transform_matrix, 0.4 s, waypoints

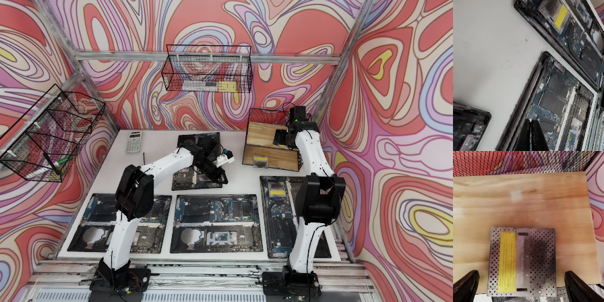R 517 -343 187, 53 -12 -84, -22 -98 0, 92. L 366 -61 89, -14 -65 -74, -72 -44 53, 0. Camera -85 -71 846, 64 1 -77, 2 -100 1
right matrix: 0.819 -0.220 0.530 0.517 -0.184 -0.975 -0.121 -0.343 0.544 0.001 -0.839 0.187; gripper: 0.092
left matrix: 0.675 -0.723 -0.144 0.366 -0.614 -0.443 -0.653 -0.061 0.409 0.529 -0.743 0.089; gripper: 0.000

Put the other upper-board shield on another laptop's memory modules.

right matrix: 0.807 -0.217 0.549 0.525 -0.182 -0.976 -0.118 -0.344 0.561 -0.005 -0.828 0.180; gripper: 0.094
